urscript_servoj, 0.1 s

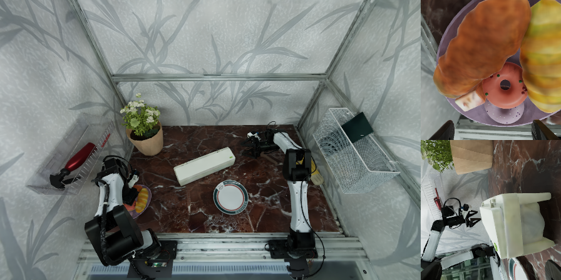R joints 1 147 123 -74 -79 -9, 472 -133 104, -4 98 -20, 0 -20 -98, 92. L joints 30 79 56 -61 -13 46, 193 454 100, -1 24 -97, -27 -94 -23, 69. Camera -108 53 898, 63 0 -77, -1 -100 0
servoj([0.0135, 2.5700, 2.1403, -1.2997, -1.3720, -0.1517]) # right
rq_move(4) # right
servoj([0.5245, 1.3756, 0.9821, -1.0574, -0.2329, 0.7999]) # left
rq_move(67) # left

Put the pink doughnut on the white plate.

servoj([0.0135, 2.5700, 2.1402, -1.2992, -1.3720, -0.1508]) # right
rq_move(0) # right
servoj([0.5222, 1.3762, 0.8874, -0.9569, -0.2360, 0.8006]) # left
rq_move(68) # left
